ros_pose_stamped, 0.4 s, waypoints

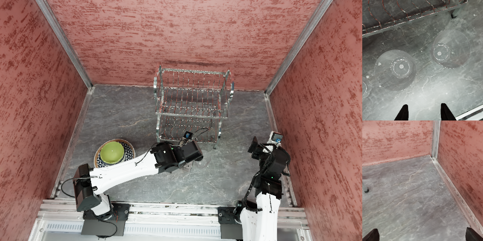R 282 -395 214, 90 -25 -36, -27 -96 -1, 87. L 198 -39 193, 37 -24 -90, -35 -93 11, 33. Camera -81 -11 991, 51 -1 -86, 3 -100 3
right_pose: {position: {x: 0.2820, y: -0.3948, z: 0.2138}, orientation: {x: 0.816, y: -0.115, z: 0.562, w: 0.074}}
right_gripper: {position: 0.0868}
left_pose: {position: {x: 0.1977, y: -0.0386, z: 0.1927}, orientation: {x: 0.960, y: -0.165, z: 0.206, w: 0.091}}
left_gripper: {position: 0.0326}

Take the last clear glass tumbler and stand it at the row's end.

finished: true
